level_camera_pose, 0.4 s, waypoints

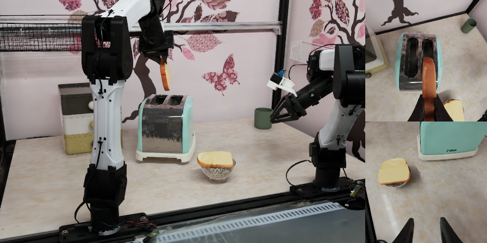R 279 321 1128, -77 62 16, 20 1 98, 37. L -61 155 1182, 18 74 64, 98 -15 -10, 10. Camera 488, 0 28 96, 100 0 0
R570580532423562516520501598037 L485539545518574564598485490010

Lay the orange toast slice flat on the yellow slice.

R570580532423562516520501598038 L498543527543568560587452493000
